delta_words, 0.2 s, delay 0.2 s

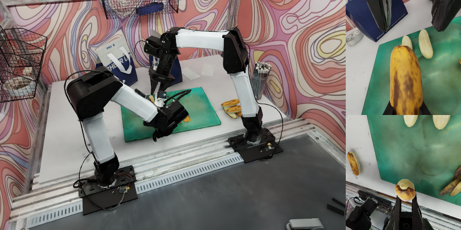R -77 549 747, -33 89 -30, 89 40 21, 30. L -100 622 698, -37 37 85, 90 38 23, 24. Camera 709, -1 67 74, 100 1 0

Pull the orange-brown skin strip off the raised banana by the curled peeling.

R left 2 down 9 near 3 tipnear 1 tipright 1 open 1 L right 0 tipaway 0 close 2
